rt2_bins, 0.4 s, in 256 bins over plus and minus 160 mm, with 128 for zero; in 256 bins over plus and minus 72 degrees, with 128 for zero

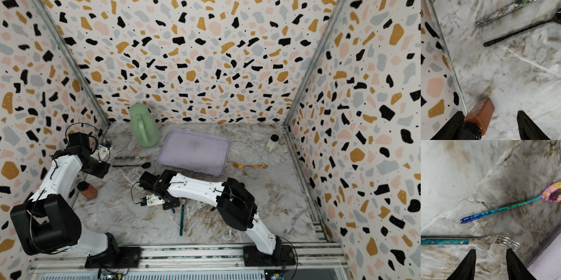R 210 94 80, 23 5 -97, 95 23 23, 34. L 321 420 146, 34 16 -93, -26 -93 -26, 62. Camera -123 -55 886, 64 -2 -77, -1 -100 2

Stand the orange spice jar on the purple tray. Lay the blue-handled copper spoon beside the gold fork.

0 148 143 127 141 139 62 145 77 152 138 106 114 189 49
